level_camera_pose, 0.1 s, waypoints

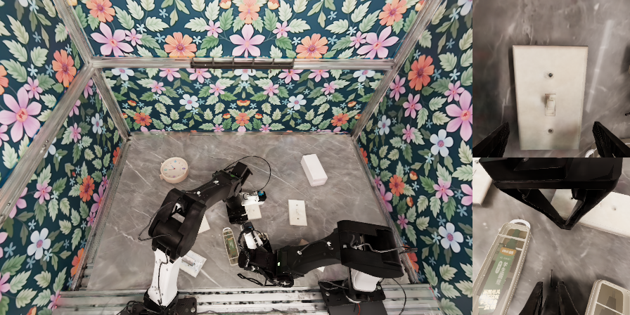R 56 897 303, -34 67 66, 89 -1 47, 15. L 28 887 421, 24 97 2, 17 -2 -99, 87. Camera 923, 1 79 61, 100 -2 0
R514724326466567566589499547015 L507722355524597502517498401087

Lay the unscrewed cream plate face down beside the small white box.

R514724326467568566589499546016 L508725356525597503516499401086
